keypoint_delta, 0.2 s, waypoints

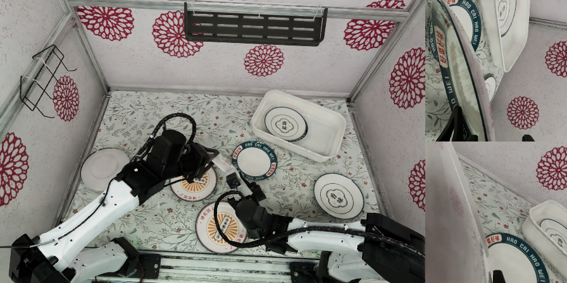R 98 739 360, -19 21 96, 87 -41 26, 6. L 11 651 379, 73 49 48, 34 -87 37, 31. Camera 900, 1 83 56, 100 -2 0

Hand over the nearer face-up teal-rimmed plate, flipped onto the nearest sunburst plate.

R500499500505498502495503498 L501506502485533489506478511
